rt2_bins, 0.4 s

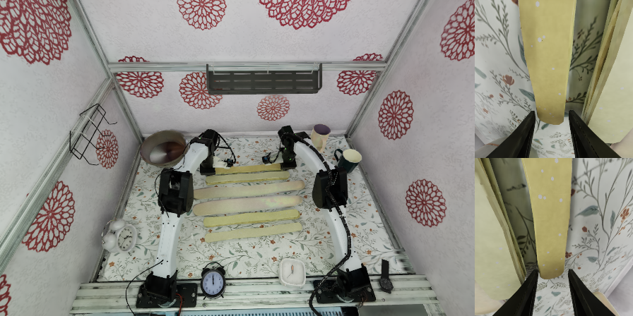R 539 -179 28, 24 -1 -97, 97 5 24, 45. L 516 191 25, 22 4 -97, -97 -4 -22, 46. Camera -119 70 892, 63 -2 -77, -3 -100 0

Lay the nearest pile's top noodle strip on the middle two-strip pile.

0 81 127 170 129 125 129 132 79 125 170 127 125 130 132
